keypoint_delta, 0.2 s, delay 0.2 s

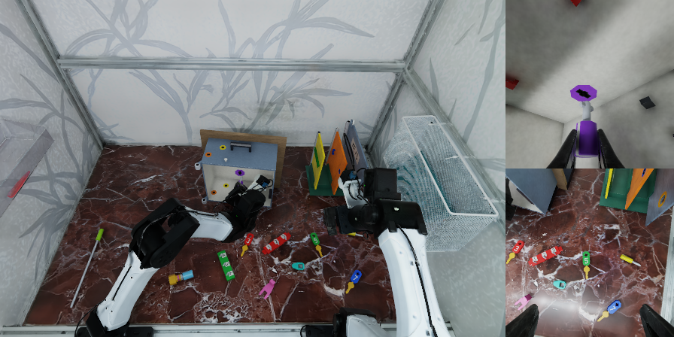R 255 664 402, -10 86 51, 98 1 19, 93. L -29 820 619, -13 27 96, 71 69 -10, 19. Camera 902, 1 76 65, 100 -2 0

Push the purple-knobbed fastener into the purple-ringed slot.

R500500500496500499504500501 L497504516479488501507514497
